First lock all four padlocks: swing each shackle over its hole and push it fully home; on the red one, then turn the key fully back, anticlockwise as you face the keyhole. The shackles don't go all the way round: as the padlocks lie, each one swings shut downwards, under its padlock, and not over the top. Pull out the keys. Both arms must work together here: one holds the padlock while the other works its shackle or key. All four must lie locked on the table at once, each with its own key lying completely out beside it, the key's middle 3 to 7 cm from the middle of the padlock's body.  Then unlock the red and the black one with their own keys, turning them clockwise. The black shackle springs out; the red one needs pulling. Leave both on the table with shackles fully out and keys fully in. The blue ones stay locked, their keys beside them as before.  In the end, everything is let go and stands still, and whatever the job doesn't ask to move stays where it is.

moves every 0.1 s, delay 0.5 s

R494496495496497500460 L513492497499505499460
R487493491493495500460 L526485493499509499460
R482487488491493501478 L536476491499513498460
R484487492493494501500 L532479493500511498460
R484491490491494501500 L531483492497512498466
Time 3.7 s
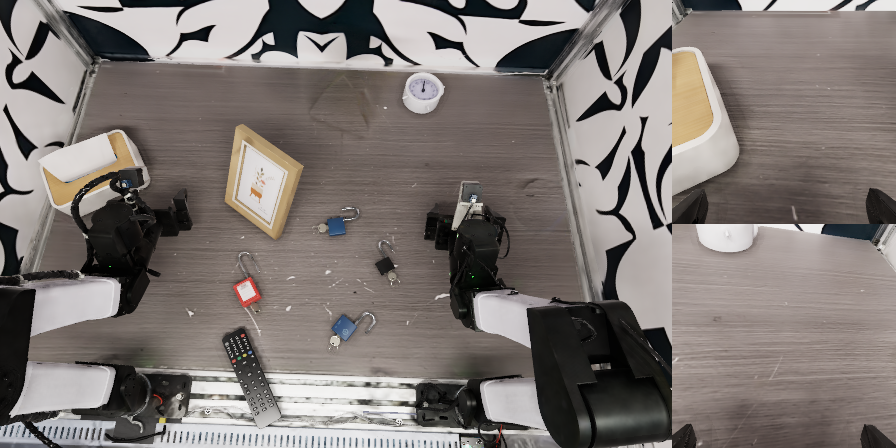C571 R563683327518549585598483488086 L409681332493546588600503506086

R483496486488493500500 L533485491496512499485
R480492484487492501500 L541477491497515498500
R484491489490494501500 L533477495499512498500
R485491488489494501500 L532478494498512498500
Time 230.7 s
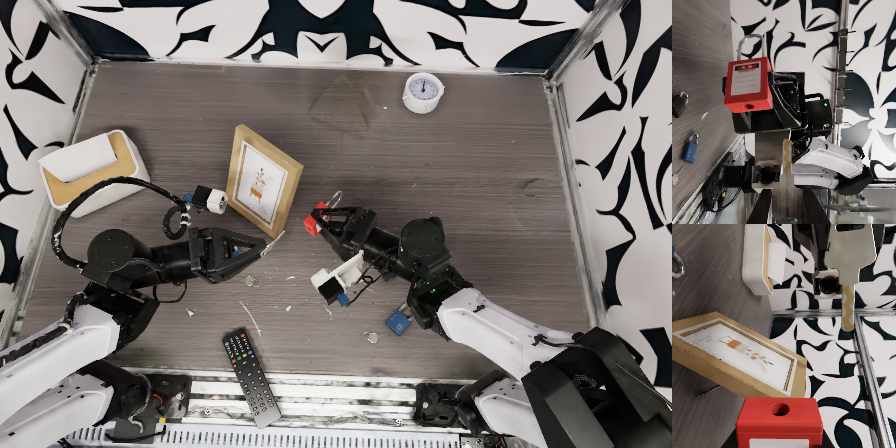C571 R489651308412512546492401511038 L471642293598501520501400500020

R495464506511503509490 L505496503
R498464508511503509490 L505496502
R499464508511503509490 L504497501
R499464508511502509490 L504498501
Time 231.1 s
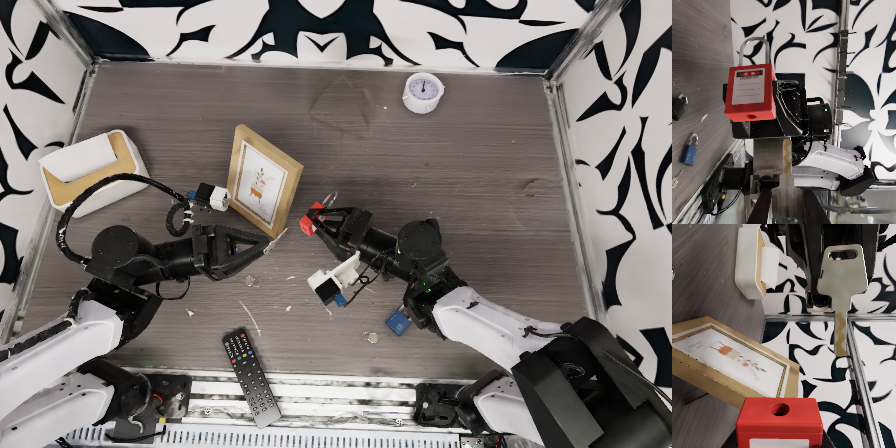C571 R486651307411510544493401509038 L472642294598501520501400500020

R499464508511502509490 L504498501
R499467506510502508490 L504498501
R500474504507501507490 L502498501
R501483502505501505490
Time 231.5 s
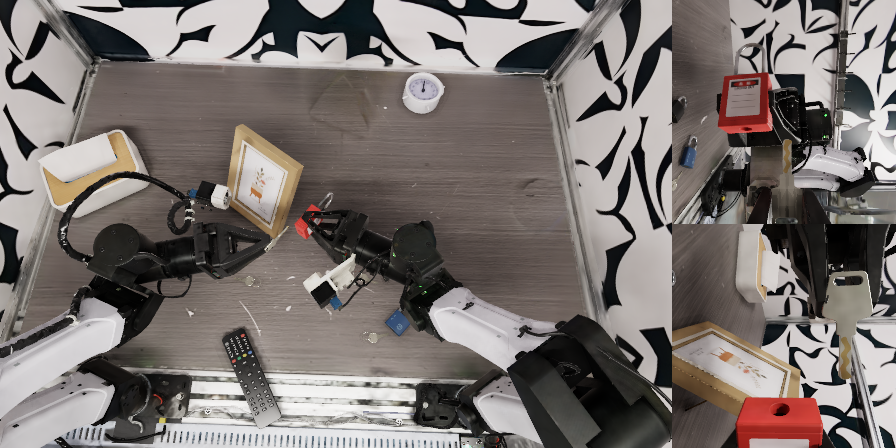C571 R485651307411510544493401509038 L473642295598501520501400500020

R501488501503500503490
R501493500
R501496500
R500498499
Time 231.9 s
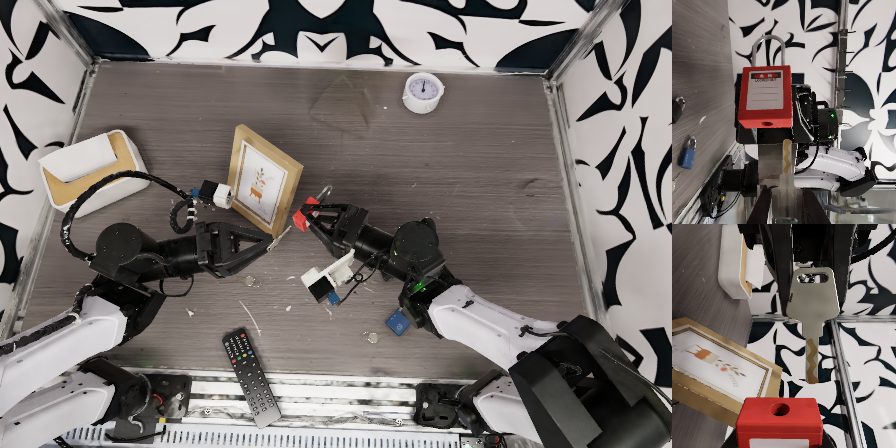C571 R485645309411503546497400502038 L474641295598500519500400499020

hold
hold
hold
hold
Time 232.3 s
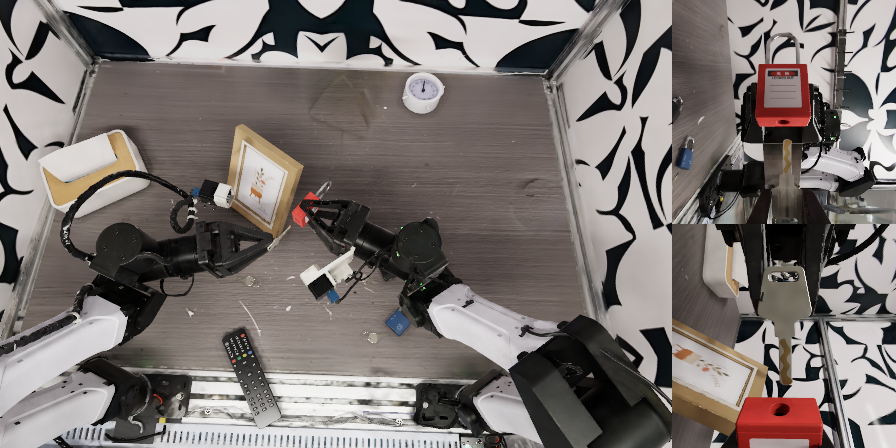C571 R484642309411500546500400499038 L474641295598500519500400500020

hold
hold
hold
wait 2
R499501499
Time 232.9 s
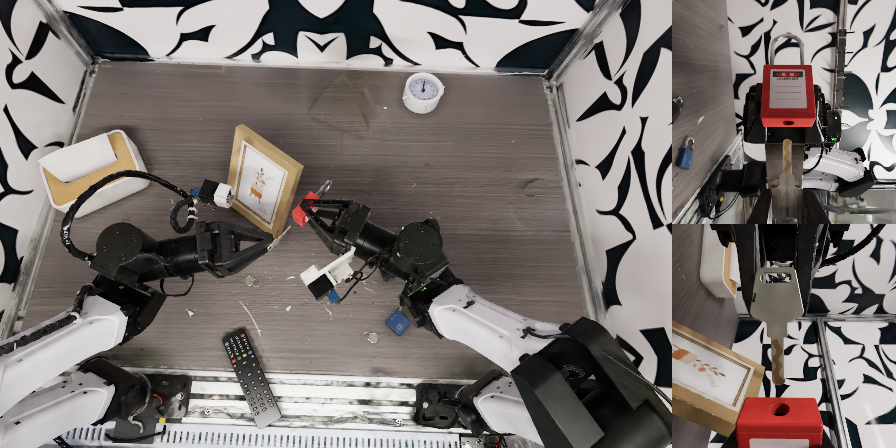C571 R485641309411499546500400499038 L474641295598500519500400500020

R497501497
R496500495500500499490
R494500494
R494501493
R495503493
R497504495
R499504497
R500505498
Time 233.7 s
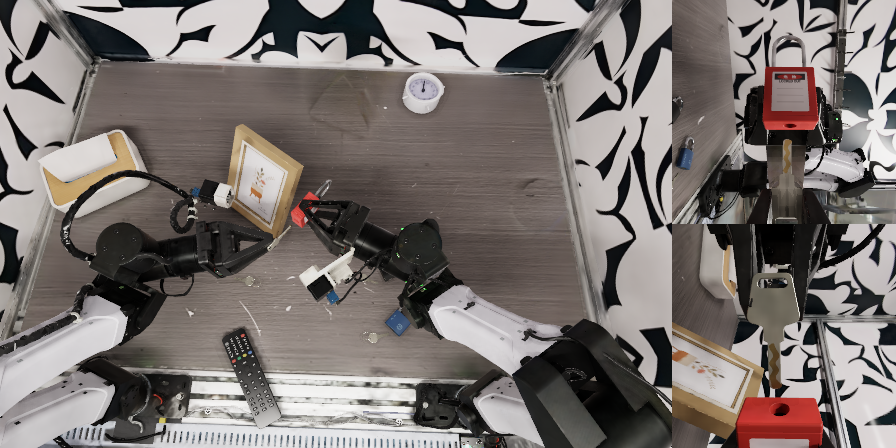C571 R484641308411499545501400499038 L474641295598500519500400500020

R500506498
R500506498
R500506498
R500506498
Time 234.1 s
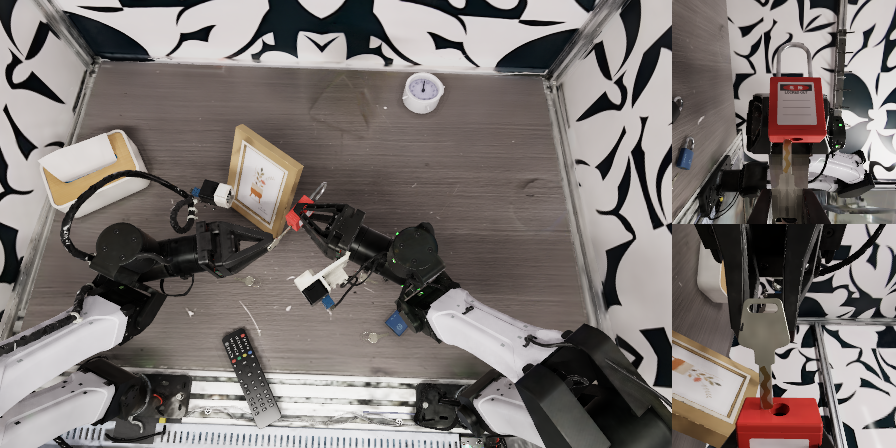C571 R482640306411498545501400498038 L474641295598500519500400500020

R500505498
R501505498
R501505498
R500504498
R500501498
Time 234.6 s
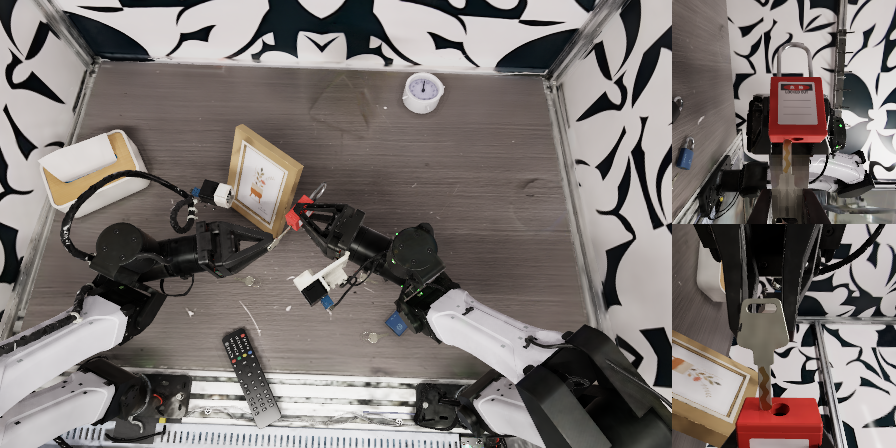C571 R482640306411499546501400498038 L474641295598500519500400500020

hold
hold
hold
R499500500
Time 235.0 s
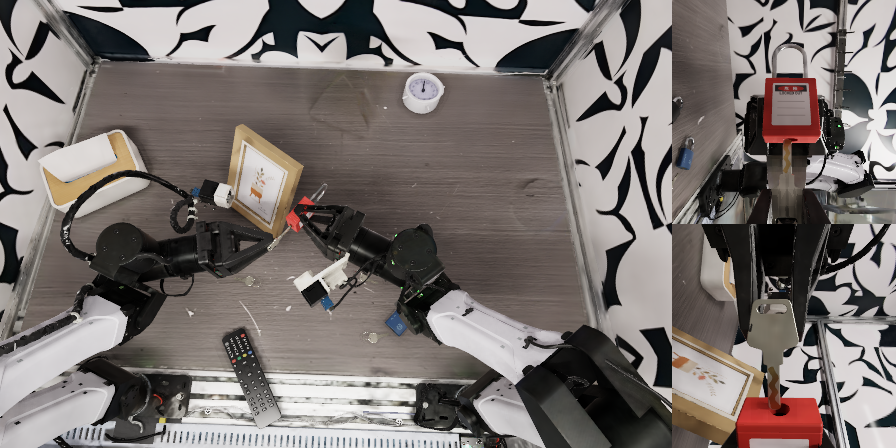C571 R482641306411500546499400499038 L474641295598500519500400500020

R498501499
R498501498
R497500498
R497500498
R497499498
R498500498
R499500500
hold
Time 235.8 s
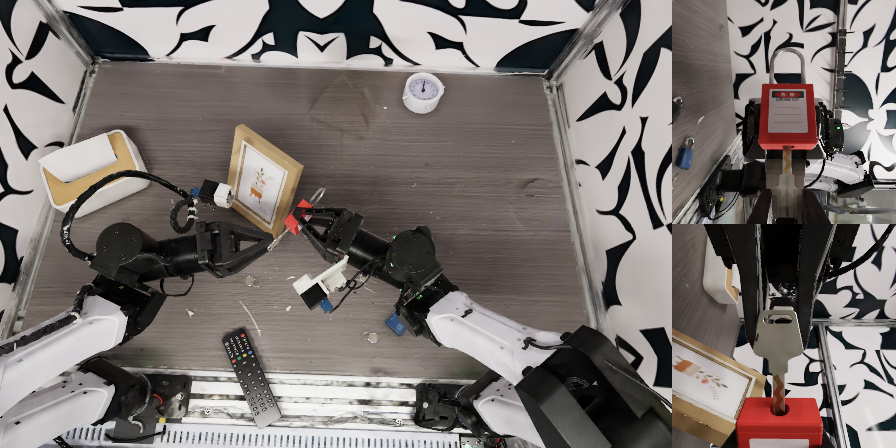C571 R482642305411500545499400499038 L474641295598500519500400500020

hold
R498499498
R495499495501499500490
R496500495
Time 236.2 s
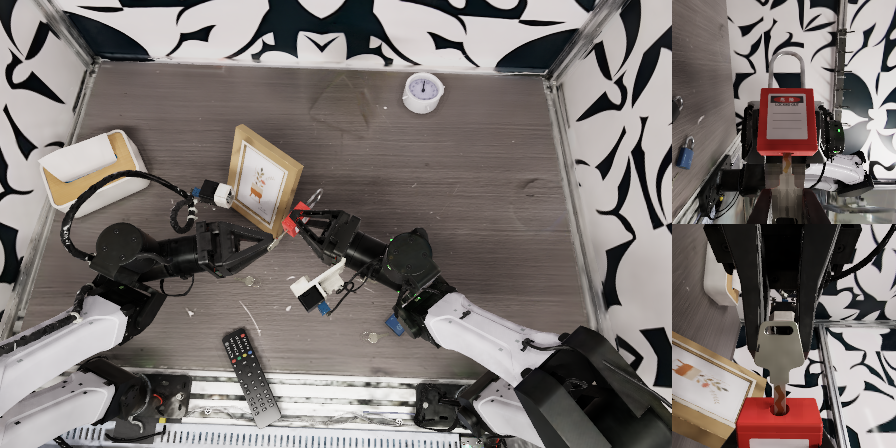C571 R481642304411500545499400499038 L474641295598500519500400500020

R496500495
R496499494
R495499493501498501490
R495499492
R493499490501496501490
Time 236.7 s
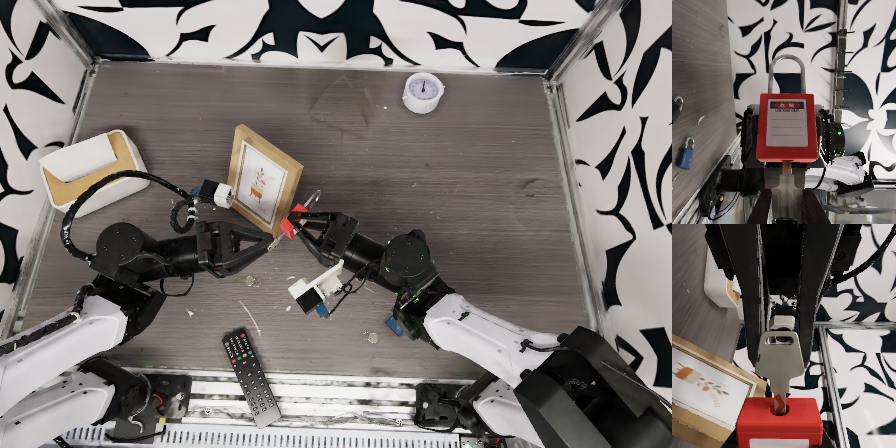C571 R480642303411500545499400499038 L474641295598500519500400500020

R492499489501496501490
R493499490500496501490
R494499491500495501490
R494499492500495500490
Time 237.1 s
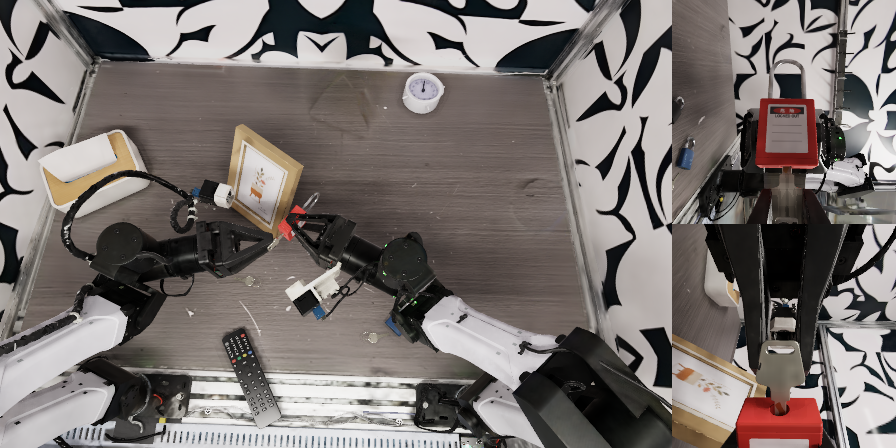C571 R479642303411500546499400499038 L474642295598500520500400500020

R494499492500495500490
R494499492500495500490
R495499492500495500490
R495499492500495500490
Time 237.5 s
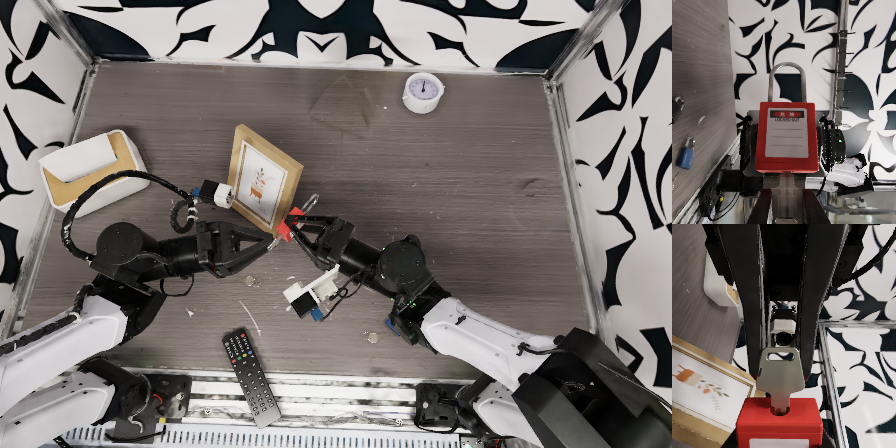C571 R479642302412500547499400498038 L474642295598500520500400500020

R495499493500496500490
R495499493500496501490
R495499493500496500490
R496499494500496500490
R496499494500496500490
R496499494500496500490
R496499494500496501490
R496499495500497500490
R496499495500497500490
R497499495500497500490
R497499495500497501490
R497499495500497500490
R497499495500497500490
R497499496
R497499496
R497499496
R497499496
R497499496
R497499496
R497499496
R497499496
R497499497
R497499497
R498499497
R498499497
R498499497
R498499497
R498499497
R498499498
R498499498
R498499498
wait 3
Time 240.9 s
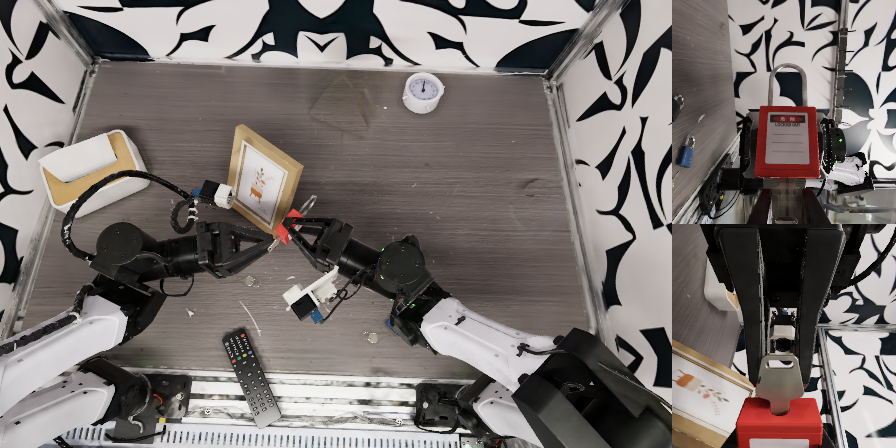C571 R478642301411500545499400498038 L474642295598500519500400500020

R500500499
R499500498
R499500498499500498490 L500499502504499505490
R499500498497500496490 L500499502508499510490
R499499499496500494490 L500498502512498515490
R500500500496501493490 L501498503514498517490
R500505501494501491490 L501503504514497519490
R500511501492501489490 L501508504513496520490
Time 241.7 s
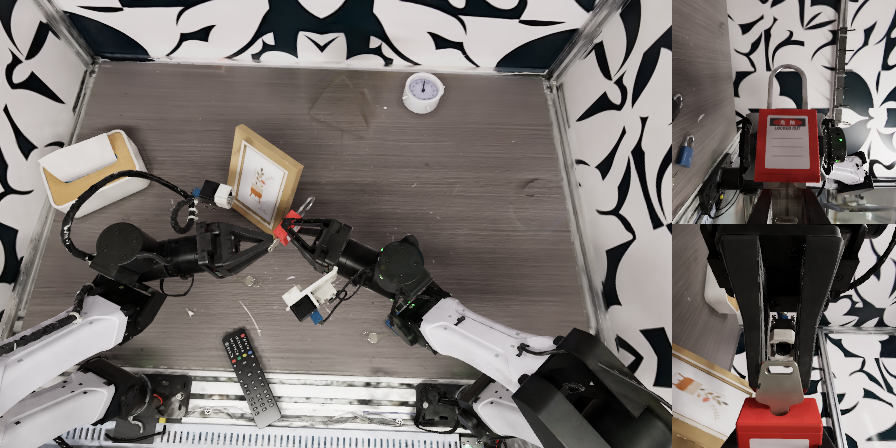C571 R478642301410501544498400499038 L474642294598501518502400498020

R500512501492501489490 L501509504513496521490
R500509501493501490490 L501506504515496521490
R500507501494501490490 L501504504516497520490
R500505502495501490490 L501502504517497520490
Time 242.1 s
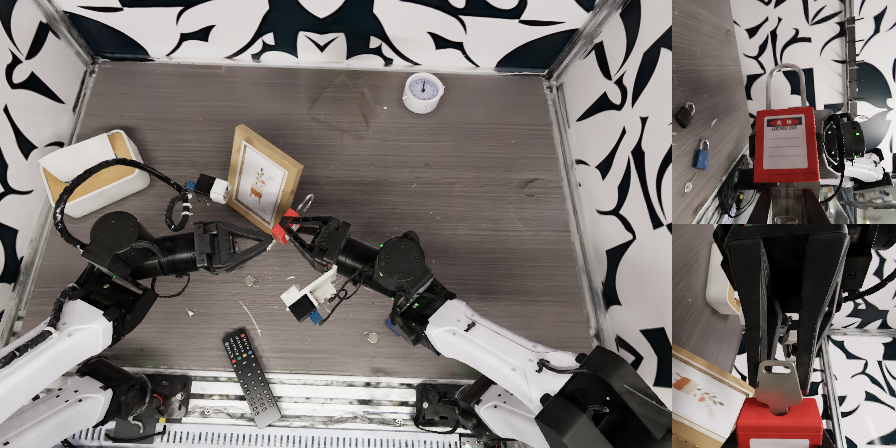C571 R478639300410507543494400502038 L474639294598511519514402485020

R500503502495501491490 L501500503517497519490
R500500502496501492490 L501498503518498519490
R500498502496501492490 L501496503519498518490
R500497502497501492490 L500495504519499518490
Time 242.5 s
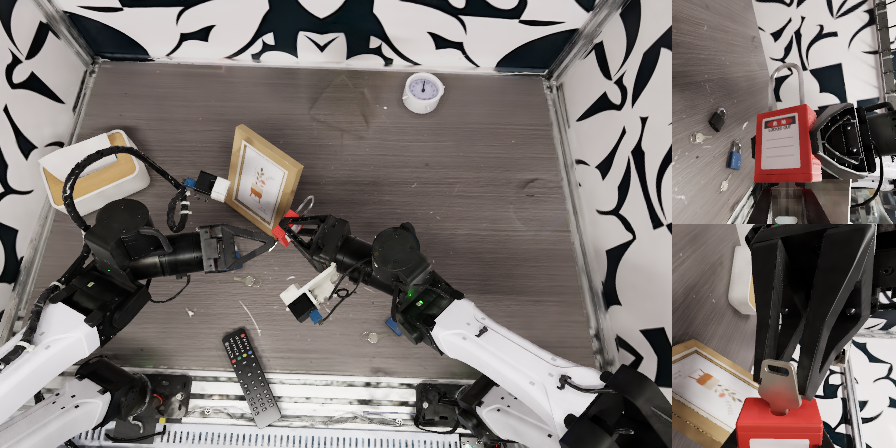C571 R478642300411517542485402509038 L474641294594525522530408475020

R500496502497501493490 L500493504519499518490
R501495502497502493490 L500492504519499518490
R501494502499502495490 L500492504516500512490
R501494502501502498490 L500492505512500506490
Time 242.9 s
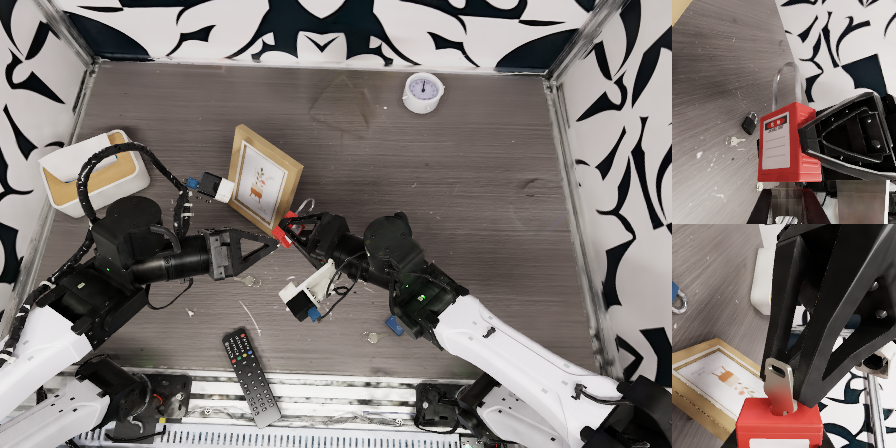C571 R478644300413530540475405517038 L474642294587540529549421463020

R501492503503502500490 L501491506509501502490
R501492504503502501490 L502491505508501501490
R501491504503502501490 L502490506507501500490
R501491505503502501490 L502490506507500500490
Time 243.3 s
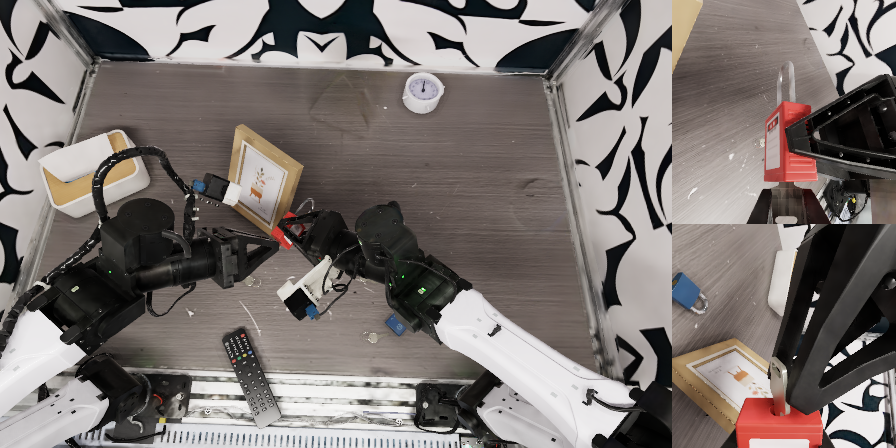C571 R478644300416538537468408522038 L474642293579550535561434455020

R501492504503502501490 L501490505506500499490
R501494503 L501493504505500499490
R500496502 L501494504503500499490
R500497502 L501495503
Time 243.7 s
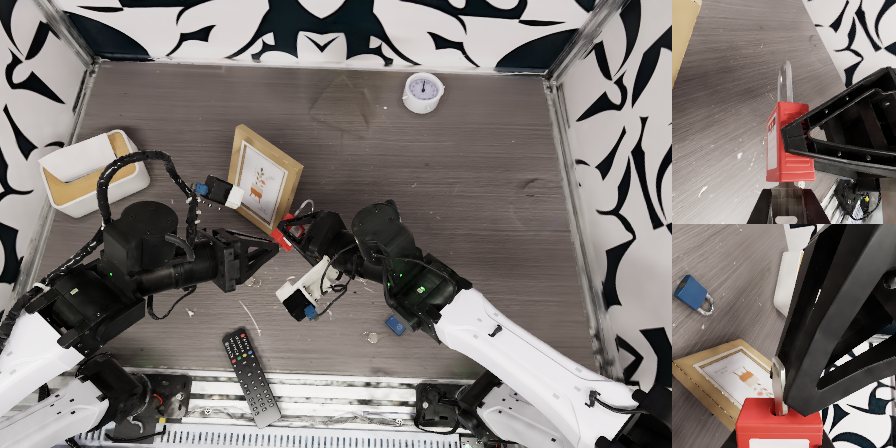C571 R478645300416539537467408523038 L474643293579551535562437453020

R500498502 L501496503
L501497502
L501497502
L501497502
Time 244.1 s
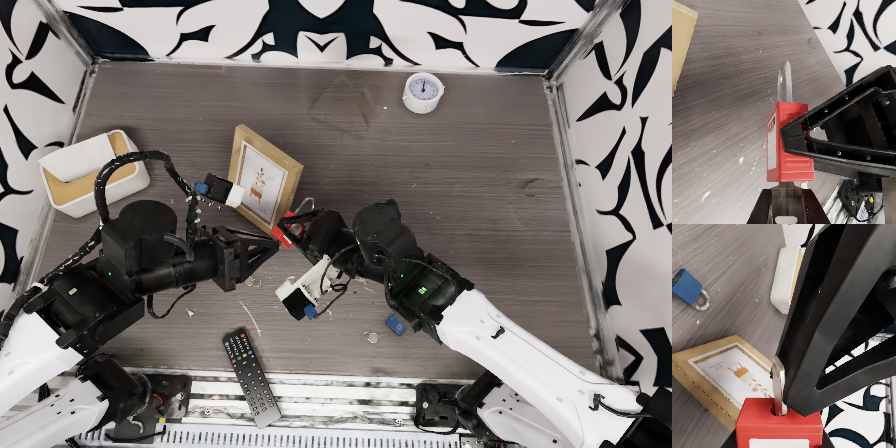C571 R478643300416539539467408521038 L474641294579550536561439450020

L501497502
L501497502
L501497502
L501497502
L501497501
L501497501
L501497501
L501498502
L501498501
L501498501501500499521
L501498501501500499521
L500499500500500499515
R501503502 L501500497
R501504502 L502501497497501498500
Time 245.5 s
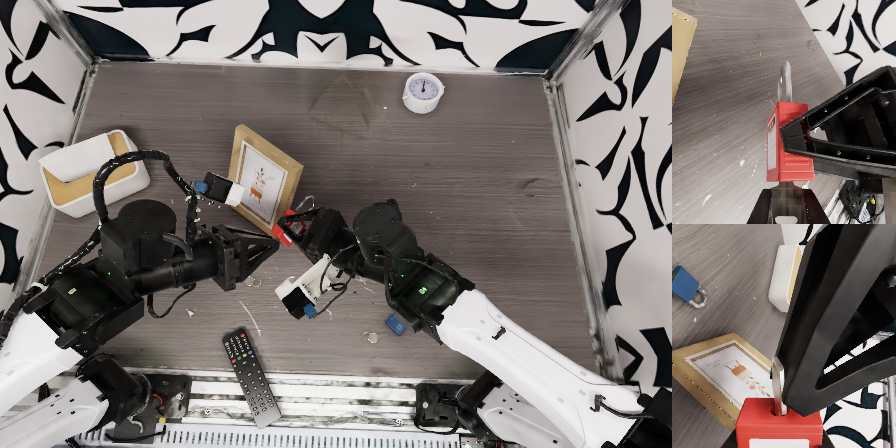C571 R478643301417538540467408520038 L474641294579549537561439449020

R503505505 L500504495496501499500
R505506508500503498490 L492502491495500500500
R505507508500503498490 L485497487495500501500
R505506507500503498490 L479493484493501500500
